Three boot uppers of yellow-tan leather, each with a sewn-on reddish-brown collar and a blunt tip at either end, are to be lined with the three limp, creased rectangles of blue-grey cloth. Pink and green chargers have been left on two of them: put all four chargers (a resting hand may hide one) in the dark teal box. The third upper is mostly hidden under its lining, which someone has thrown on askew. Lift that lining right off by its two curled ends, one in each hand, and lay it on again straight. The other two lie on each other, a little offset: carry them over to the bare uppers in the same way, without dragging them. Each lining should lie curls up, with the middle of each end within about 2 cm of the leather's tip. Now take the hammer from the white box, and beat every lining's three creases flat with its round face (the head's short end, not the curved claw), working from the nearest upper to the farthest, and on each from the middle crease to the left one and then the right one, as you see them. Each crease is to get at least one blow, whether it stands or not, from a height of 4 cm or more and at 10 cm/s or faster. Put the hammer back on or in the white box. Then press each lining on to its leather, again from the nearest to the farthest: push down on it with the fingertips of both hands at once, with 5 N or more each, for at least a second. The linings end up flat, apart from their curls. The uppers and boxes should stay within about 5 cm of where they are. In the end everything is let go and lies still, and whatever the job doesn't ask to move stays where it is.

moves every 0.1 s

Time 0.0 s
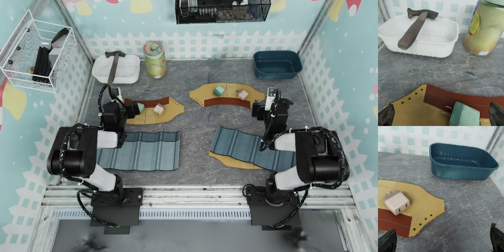C561 R583700395514533594599486490097 L423701399492534594599496510096

R497501504497497500477 L505501500497502501477
R495502507494494499477 L509501500495505502477
R489502515489488498488 L517501501490509503488
R485501521486483497500 L525496503488513504500
R482504526480478497500 L536494505485518506500
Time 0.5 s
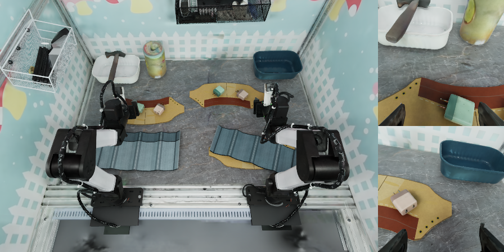C561 R579700400504540591599485502074 L427703399498543590600499503074

R478512525475474496500 L541500502480521507500
R475519523471471496500 L543507498475524508500
R473522519469469496500 L543511494473524509500
R473523515468469496500 L542514491472524509500
R473523512468469496500 L542520488470524509500
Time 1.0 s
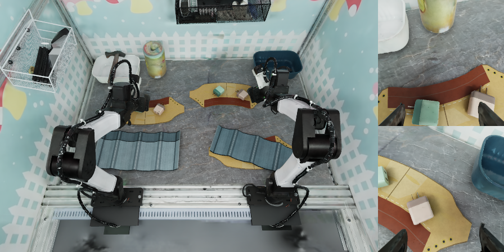C561 R571701415480565573591485538074 L444701403516564575597504475074

R475521506470471497500 L537521486471522509500
R477520502471473497500 L533518486474521508500
R479518495474477498500 L527515485478518507500
R482516492478481499500 L522512486481515506500
R484513488482485500500 L516509488485512504500
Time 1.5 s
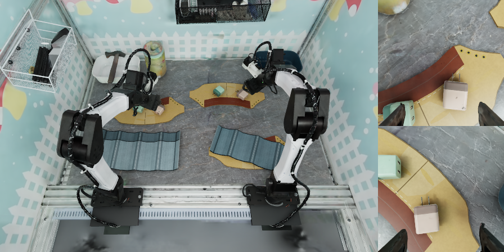C561 R566705422469582547578493563074 L455705402524582551589502454074

R486510488485488501500 L513506490488509503500
R489507489489491501500 L508503492492506502500
R491505490493494502500 L506502494495504501500
R492504491495495502500 L504500495497503500500
R493503494496496502500 L504499498498503500500
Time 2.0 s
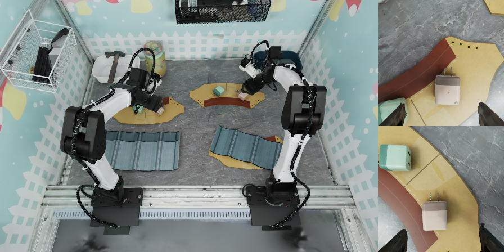C561 R565707420466586538573498568074 L457707400525587544587501450074

R493502495497497502500 L504499499
R493502496497497502500 L504498500
R494501497498498502500 L503498500
R496500499 L503499500
hold
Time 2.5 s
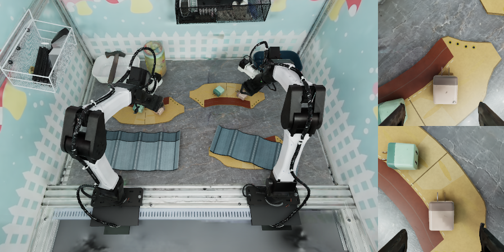C561 R563707419464587535572501570074 L458706400526587542586500448074

hold
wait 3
R500509501 L500508501
R500518502500499500500 L501518500
R499531503 L503531501
R498541502500498500500 L503542500
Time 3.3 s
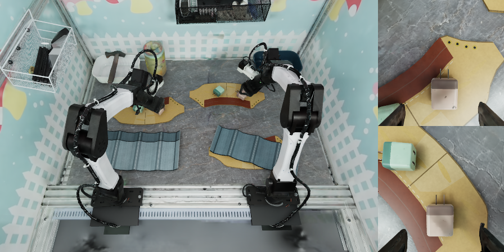C561 R563712420463586534571502570074 L459711400526587541585500447074

R497544501 L503544501
R497539503 L503539504
R497528505503500500500 L502527506503499499500
R497520505503500500500 L502519506504499499500
R498512504 L501511504503498499500
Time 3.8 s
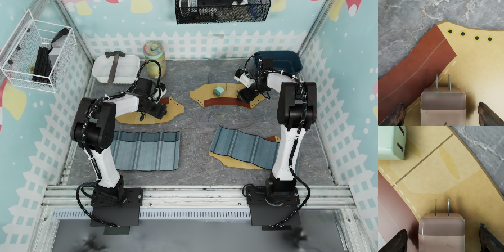C561 R562724420463587533570502571074 L460724401526588541585500447074

R499508502 L500507502
R500506499 L499505499
R500505498 L498505498
R500506497 L498506497
R500506496 L498506496
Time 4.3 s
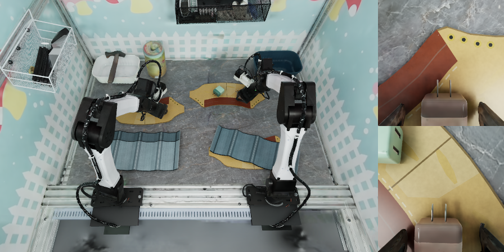C561 R562725421463586535570501572074 L460724402527587542585500447074

R500505496 L497506496
R500503498 L498504497
R501503498 L498502499
R501502498
R501503498
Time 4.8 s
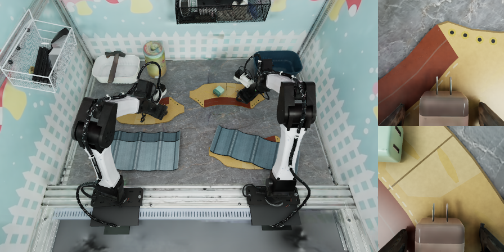C561 R562725421463586535570501572074 L460725401526587542585500448074

R501503498
R501503498
R501500498
R501497498
R501497498500501499460 L500500499500501500460
R501497498499501499460 L500500499500501500460
R502497498499501499460 L499501499500500500460
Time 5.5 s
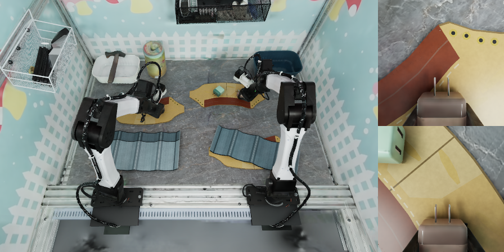C561 R561725421462586535570502572040 L460725401526587543586500448040

R502497498499501499474 L500501499499501500474
R502497498499501499475 L500501499499501500475
R502497498499501498475 L500500499499501500475
R503490497 L499491497
R505483495 L498481496
R507462494 L498463493
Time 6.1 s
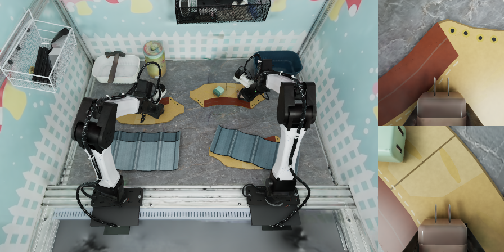C561 R561725421462586534570502572040 L460725400526587542585500448040

R510441493 L499445492
R517423501504503500490 L510434497503500499490
R522412509509505500490 L519432501505500498490
R536421520511510501490 L536448501505499498490
R545436526511514503490 L548465498503498498490
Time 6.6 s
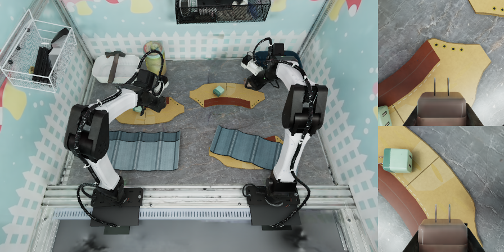C561 R568702422465585539574500567040 L466708397527587541584500446040

R556451537513519504490 L563477500502496497490
R562460545515522506490 L571484506503493497490
R565470553516524507490 L576490510503492496490
R567477560518525507490 L577493510503491496490
R567480563519525507490 L576490511504490496490
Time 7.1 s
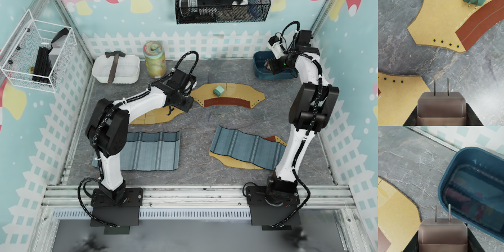C561 R592691439475576560590496543040 L497707396529587540584498445040

R569479564521526506490 L577487513505489496490
R569478563521525505490 L574486512505490496490
R570479560521525504490 L570488510504490496490
R561489553518522503490 L557490509503491497490
R554499544514519503490 L548491508503491498490
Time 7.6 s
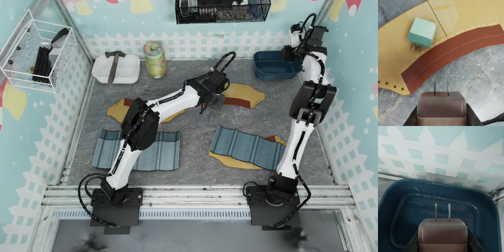C561 R612691459489563576599497517040 L527706398531584545586496449040

R539519533508514503490 L539496507502492499490
R529533526504511502490 L535499506502493500490
R520542517500507501490 L528508504501494501490
R516542514499505500490 L522514503500494502490
R514530512501504499490 L513524502498495504490
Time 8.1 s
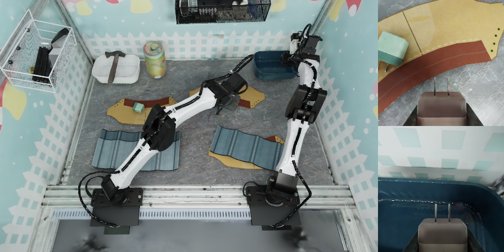C561 R620711467494566575600502505040 L543710400529584546588496453040

R512521510502503499490 L508530503498496505490
R510511509504502498490 L502530503498496505490
R510505510505502497490 L499526502499497504490
R510498510506502497490 L500516503501497502490
R510496509506502497490 L502507504503498500490
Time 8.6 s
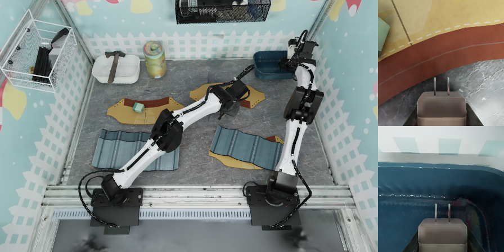C561 R620718467494567574600503505040 L544723399523588542589499454040

R510495508506502497490 L503506505503498499490
R509495508505502498490 L503510504503498499490
R509495507505502498490 L504504505503498499490
R509494507505502498490 L504500505504498498490
R508494506504501498490 L504496506504498498490
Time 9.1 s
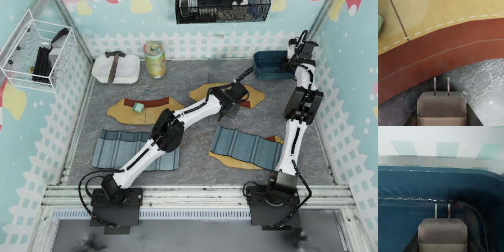C561 R621718468495566575600502504040 L543726399522588542589499455040

R507495505503501498490 L504497505504498498490
R506496503 L502496504502498499490
R505497500 L502497503
R503497499 L501496503
R501498499 L502496503
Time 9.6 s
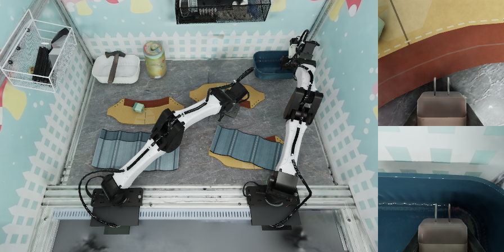C561 R623718469497564577600501503040 L544726400522587543590499456040

L502497502
R498499499 L501498501
R498499499
R498499499
R498498500
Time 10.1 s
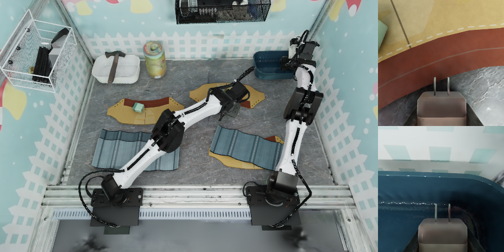C561 R623718469497564577600501503040 L544725400522587544590499456040

R499497500
R499495501
R499495501
R499495500
R499495501
R499495501
R499495501
R499496501
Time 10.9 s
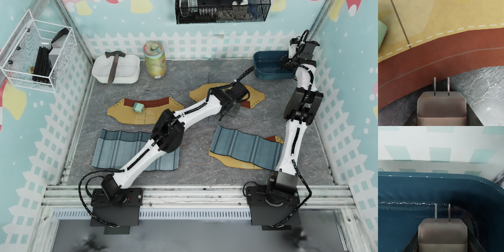C561 R623718469497564577600501503040 L544725400522587544590499456040

hold
hold
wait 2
R500499500501500500514 L500500500500501500527
R500499500501500500514 L500500500500501500527
R500499500501500500512 L501499500500500500522
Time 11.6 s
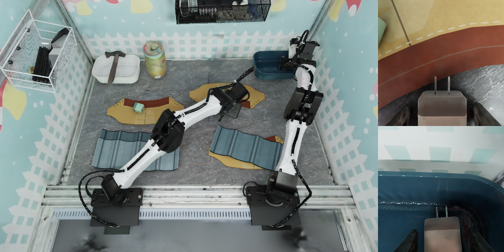C561 R623718469497564577600501503052 L544726400522587544590500456065

L501497501
R500496500 L501497501
R500496500 L502497501
R500486500 L501487500501500498500
R500478499503500499500 L500478498502500498500
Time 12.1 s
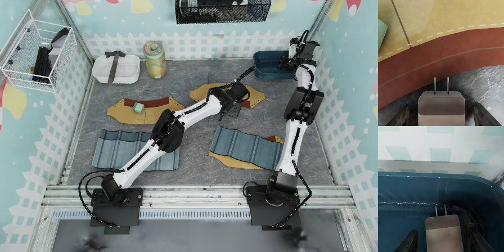C561 R623717469497564577600501503053 L544725400522587544590500456065

R499461497504500499500 L497462494503500497500
R499446495506500499500 L496443492504500495500
R498436494508500498500 L494428490506501493500
R497438492507500498500 L491425489506501492500
R491455487504501499500 L483440485505501494500
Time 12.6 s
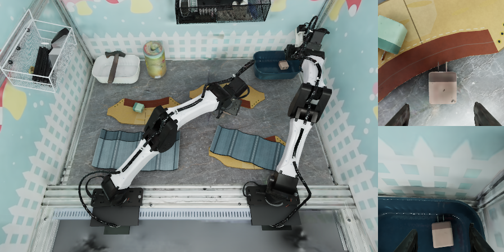C561 R622696468499557582600498503053 L541712396524586545590498455065

R486469485501502501500 L478456482504502496500
R477489477496504502500 L467473474502504498500
R471496475495506503500 L459481468501506499500
R459502469494508503500 L452481462501507498500
R453502466494510503500 L450478461502508496500
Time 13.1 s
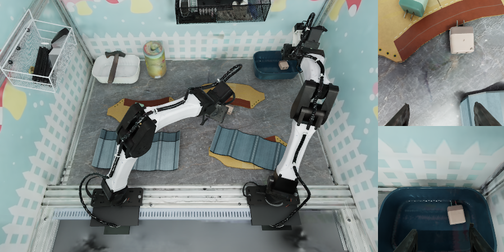C561 R611687455501560580600499499053 L522705382523588542588501452065

R448503460493512503500 L447478460502509496500
R447503457492514503500 L446480458501509496500
R447508454491515503500 L445484457500510497476
R448513452490516504500 L441488457499509498476
R449522450488517504521 L438491457499509499487
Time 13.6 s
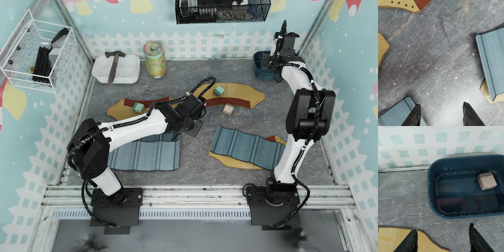C561 R585686437506567574599502490057 L499699362527588539582500443042

R450528448487518504521 L437493455498509500500
R451534446486519504511 L436495453497510502500
R452538445485519503500 L436498452496510503500
R455539446485519503500 L439501454496509504500
R457540446485519502500 L443504455495508505500
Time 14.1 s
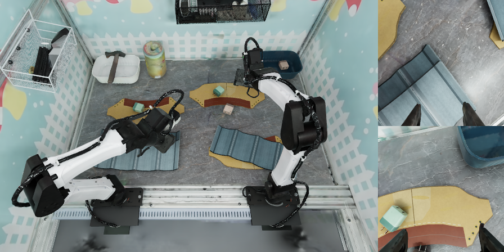C561 R559694417511578562597505477073 L475695346531588536576500435042

R463538449486519501500 L452506461494507505500
R467535452487518500500 L458508465494507505500
R476530460489516500500 L468510472494506504500
R483528465490515499500 L475510476495505504500
R492527472490513497500 L485509483495504503500
